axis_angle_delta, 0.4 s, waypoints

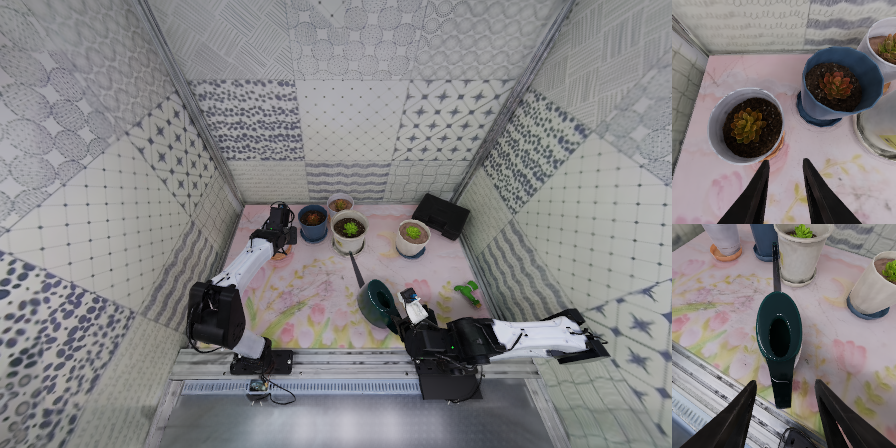R 107 -146 183, 63 33 -70, 47 -88 1, 59. L 419 256 174, 65 6 -76, 3 -100 -5, 37. Camera -98 55 887, 62 0 -78, 0 -100 0

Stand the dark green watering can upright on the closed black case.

right position: 0.0 0.7 -5.3; rotation: -0.09 0.66 0.75 1.5; gripper: 5.8
left position: 0.0 0.0 0.0; gripper: 3.6
